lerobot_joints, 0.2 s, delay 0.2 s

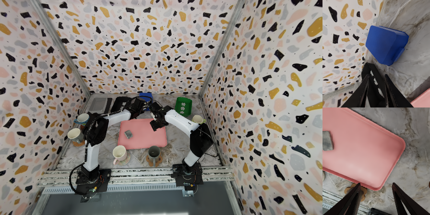R joints 36 91 74 -60 2 10, 271 -116 135, 22 10 -97, 44 -90 0, 68. L joints -38 120 86 -7 -28 48, 488 26 127, 83 -5 -56, -54 -33 -77, 32. Camera -180 -62 891, 64 -9 -76, -8 -100 5
{"right_j1.pos": 36.0, "right_j2.pos": 91.4, "right_j3.pos": 74.1, "right_j4.pos": -60.2, "right_j5.pos": 1.9, "right_j6.pos": 10.1, "right_grip.pos": 74, "left_j1.pos": -38.2, "left_j2.pos": 119.9, "left_j3.pos": 86.3, "left_j4.pos": -6.9, "left_j5.pos": -27.8, "left_j6.pos": 47.7, "left_grip.pos": 35}

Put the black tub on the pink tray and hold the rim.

{"right_j1.pos": 48.7, "right_j2.pos": 112.8, "right_j3.pos": 94.7, "right_j4.pos": -61.2, "right_j5.pos": 3.9, "right_j6.pos": 20.8, "right_grip.pos": 75, "left_j1.pos": -20.5, "left_j2.pos": 112.7, "left_j3.pos": 83.3, "left_j4.pos": -16.6, "left_j5.pos": -7.2, "left_j6.pos": 24.2, "left_grip.pos": 35}
